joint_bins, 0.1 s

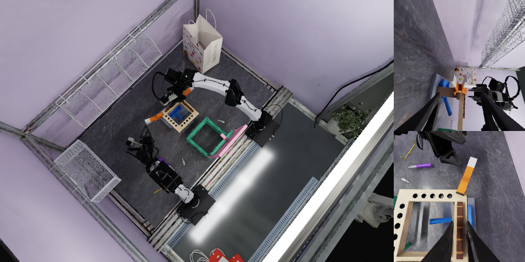R joints 23 136 135 -69 -34 -58, 447 -6 157, 4 63 -77, 100 -5 0, 21. L joints 0 114 42 64 43 -84, 453 186 121, 72 -68 -10, 7 -7 100, 66. Camera -11 290 1498, 18 -20 -96, -74 -67 0

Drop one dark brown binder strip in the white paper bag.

128 127 127 129 128 128 50 128 128 128 128 128 128 185
